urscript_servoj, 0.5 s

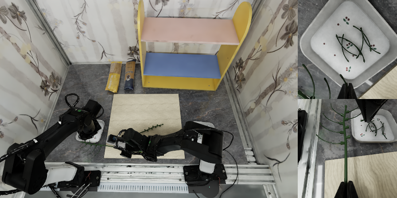R joints 70 101 44 23 -7 -6, 133 125 63, 16 80 -57, 98 -19 1, 4. L joints -20 76 47 -58 -9 -56, 211 256 68, 10 14 -98, 56 -82 -6, 3. Camera -123 -50 894, 54 0 -84, -4 -100 -3
servoj([1.2163, 1.7613, 0.7607, 0.3981, -0.1224, -0.1035]) # right
rq_move(243) # right
servoj([-0.3526, 1.3334, 0.8290, -1.0168, -0.1512, -0.9699]) # left
rq_move(248) # left

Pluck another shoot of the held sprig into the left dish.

servoj([1.2163, 1.7613, 0.7607, 0.3981, -0.1270, -0.1035]) # right
rq_move(255) # right
servoj([-0.2007, 1.5420, 0.9361, -0.8234, -0.1393, -0.8152]) # left
rq_move(255) # left
